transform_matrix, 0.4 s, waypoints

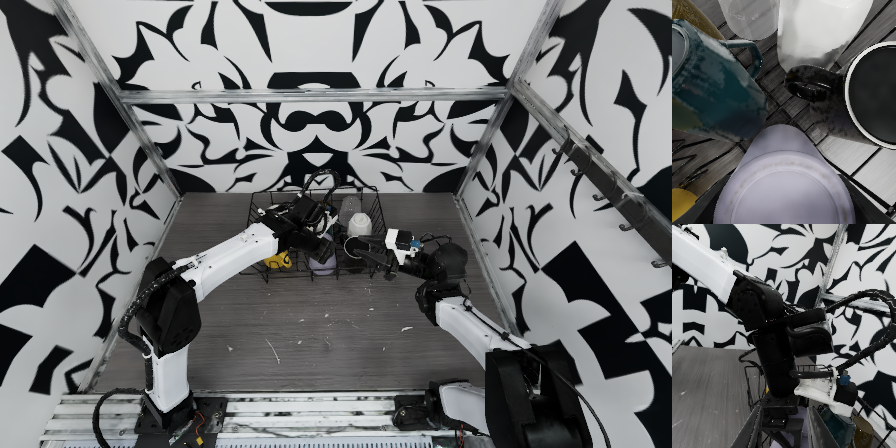R 296 -121 288, 31 94 11, 91 -33 25, 33. L 399 -21 129, 39 -33 -86, -62 -78 2, 70. Camera -52 -56 802, 62 -1 -78, -1 -100 1
right matrix: -0.277 0.910 0.307 0.296 -0.025 -0.327 0.945 -0.121 0.960 0.254 0.114 0.288; gripper: 0.033
left matrix: 0.681 -0.619 0.391 0.399 -0.524 -0.785 -0.331 -0.021 0.512 0.020 -0.859 0.129; gripper: 0.070

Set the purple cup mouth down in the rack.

right matrix: -0.278 0.910 0.308 0.296 -0.025 -0.327 0.945 -0.121 0.960 0.255 0.113 0.288; gripper: 0.034
left matrix: 0.679 -0.619 0.394 0.399 -0.522 -0.785 -0.333 -0.021 0.515 0.020 -0.857 0.129; gripper: 0.084
